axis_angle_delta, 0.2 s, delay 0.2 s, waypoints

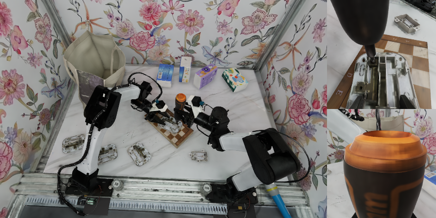R 312 -65 182, 52 85 -2, 85 -52 -1, 40. L 324 -5 48, -39 -82 -43, -90 43 0, 42. Camera -150 -14 859, 55 2 -83, 4 -100 0

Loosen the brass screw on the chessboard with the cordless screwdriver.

right position: -0.3 0.2 1.2; rotation: 0.07 -0.13 0.99 12.4; gripper: 0.0
left position: 0.0 0.0 0.0; rotation: -0.23 -0.88 0.42 0.4; gripper: 3.1
